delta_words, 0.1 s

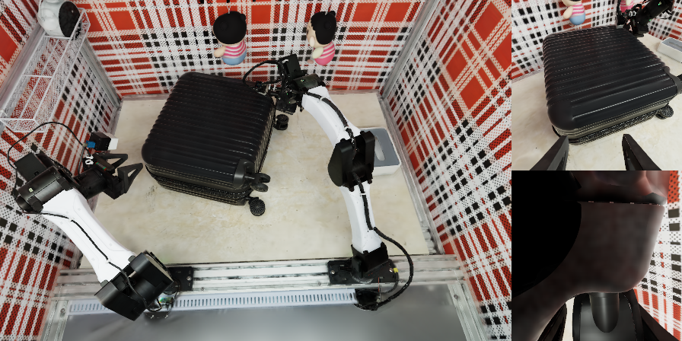R 98 758 735, -9 79 60, 27 -56 78, 60. L -315 613 380, 50 43 76, 84 0 -55, 47. Camera 930, 0 86 50, 100 1 0

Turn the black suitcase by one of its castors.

R right 1 up 2 tipaway 0 close 42 L tipaway 0 open 1
